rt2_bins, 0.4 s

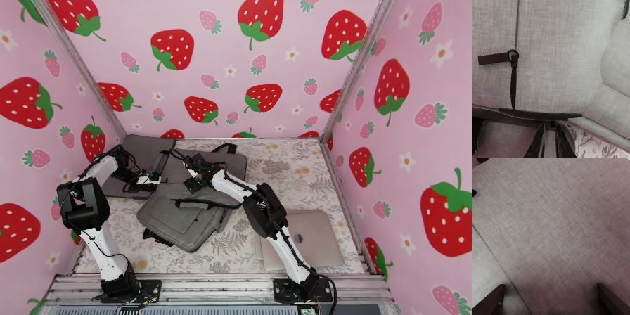R 426 112 80, 44 44 -78, 71 -71 0, 89. L 391 322 63, 4 -45 -89, -100 1 -5, 12. Camera -92 -88 879, 63 1 -78, 0 -100 -2

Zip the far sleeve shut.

0 128 128 128 128 128 128 6 128 128 128 129 128 128 233
